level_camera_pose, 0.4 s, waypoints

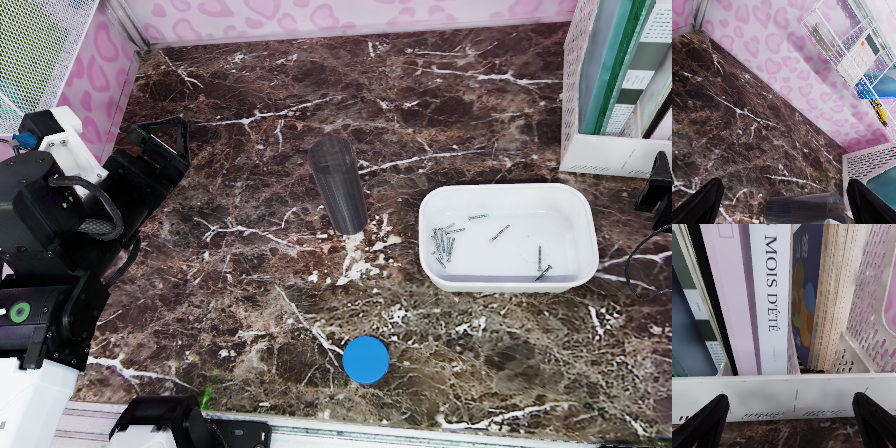R 370 601 340, 27 15 95, 96 -6 -27, 92. L -278 446 330, 15 36 92, 75 -65 13, 92. Camera 710, -14 89 44, 99 16 0
R593650335527515595596494473092 L431611332515536592575435513092

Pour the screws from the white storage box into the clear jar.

R590655333524529593597495476076 L433616328516546588578440518092
